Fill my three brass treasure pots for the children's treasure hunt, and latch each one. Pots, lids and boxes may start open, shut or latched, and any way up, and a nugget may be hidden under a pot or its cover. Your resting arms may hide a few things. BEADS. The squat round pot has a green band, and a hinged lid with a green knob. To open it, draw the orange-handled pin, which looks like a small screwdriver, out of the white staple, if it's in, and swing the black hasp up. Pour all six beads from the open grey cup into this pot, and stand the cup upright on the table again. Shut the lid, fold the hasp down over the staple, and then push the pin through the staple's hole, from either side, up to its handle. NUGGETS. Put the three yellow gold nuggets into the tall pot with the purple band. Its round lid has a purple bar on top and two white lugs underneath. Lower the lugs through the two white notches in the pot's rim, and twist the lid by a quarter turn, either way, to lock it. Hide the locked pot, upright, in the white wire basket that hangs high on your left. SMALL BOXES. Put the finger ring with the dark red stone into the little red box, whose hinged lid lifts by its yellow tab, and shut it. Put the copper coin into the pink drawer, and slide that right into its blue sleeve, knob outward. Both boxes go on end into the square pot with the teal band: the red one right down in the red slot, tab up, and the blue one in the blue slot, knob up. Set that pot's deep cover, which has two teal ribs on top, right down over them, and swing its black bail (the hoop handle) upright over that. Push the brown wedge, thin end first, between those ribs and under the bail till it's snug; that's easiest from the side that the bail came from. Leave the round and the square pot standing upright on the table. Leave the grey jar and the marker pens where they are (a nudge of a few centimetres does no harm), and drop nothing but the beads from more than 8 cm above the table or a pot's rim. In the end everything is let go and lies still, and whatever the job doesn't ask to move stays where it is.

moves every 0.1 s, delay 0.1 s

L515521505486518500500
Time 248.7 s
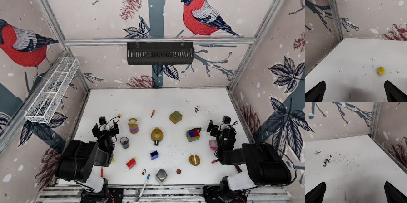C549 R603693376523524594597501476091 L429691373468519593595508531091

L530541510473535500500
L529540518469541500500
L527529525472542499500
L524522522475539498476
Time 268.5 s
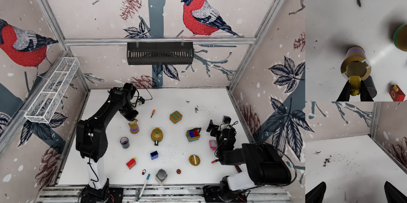C549 R603693376523524594597501476091 L470685375510599509572499431016

hold
L502508503502500500500
L505515504503500500500
L503521501502500500500
L502523496499500500500
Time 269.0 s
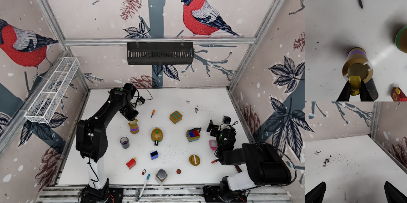C549 R603693376523524594597501476091 L470687376510599510573500431016

L502515497
L502508499
L502506499
L502506497
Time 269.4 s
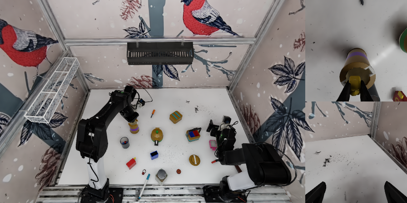C549 R603693376523524594597501476091 L470690376509599510573500432016

L501506496
L501506496
L501505496
L501501498
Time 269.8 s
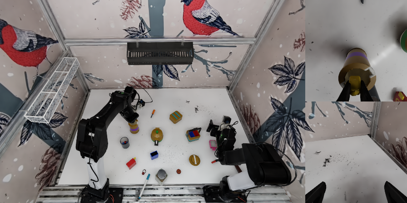C549 R603693376523524594597501476091 L470692375509599510573500432016

L501500499501501500514
L501498500501500500509
L500498500501500500505
L500497500
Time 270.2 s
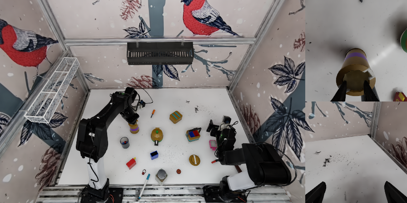C549 R603693376523524594597501476091 L470693375509599509573500431025

L499497500
L500497500
L500497500
L500497500
L500497500
L500498500
L500498500
L500498500
hold
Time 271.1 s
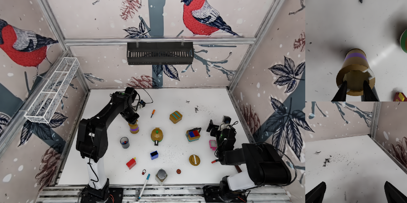C549 R603693376523524594597501476091 L470692375509599510573500431025

hold
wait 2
R496507494492501502500 L493485501502497499500
R491514488483501505500 L487469503505494497500
R487504487482501506500 L464464496508487496500
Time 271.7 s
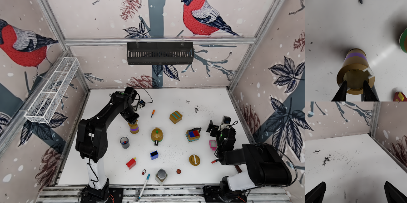C549 R602694375523528593597500475091 L470691375510599511573500432025

R483495489484501507500 L443463491510480494500
R482494488483502508500 L429470484510476493500
R483497486482503508500 L429478483509476492500
R478497485481503508500 L434483487509477492500
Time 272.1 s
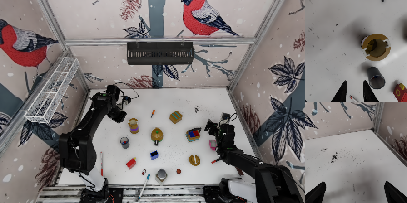C549 R597687373520537591597505476091 L452679370510597523586504449025

R473496484481503507500 L437484490510478491500
R466497486482501506483 L434483490511477493500
R464497487483501505483 L432482489511477494500
R472500487485502503469 L455488496508485496500
